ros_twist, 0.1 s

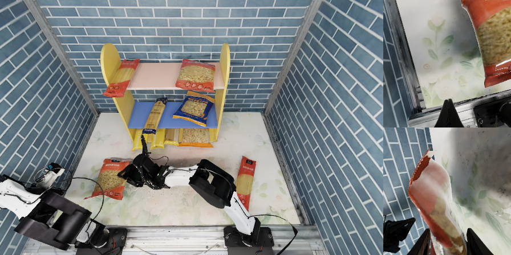R 230 245 102, 12 88 -45, -12 -44 -89, 44. L 136 461 159, 41 -13 -91, -25 -97 2, 0. Camera -123 -65 881, 64 -1 -77, -1 -100 0

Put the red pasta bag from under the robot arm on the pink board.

right_twist: {linear: {x: 0.009, y: -0.197, z: 0.051}, angular: {x: -0.08, y: 0.03, z: -0.47}}
right_gripper: {position: 0.000}
left_twist: {linear: {x: 0.137, y: -0.042, z: -0.008}, angular: {x: -0.01, y: -0.12, z: 0.38}}
left_gripper: {position: 0.041}
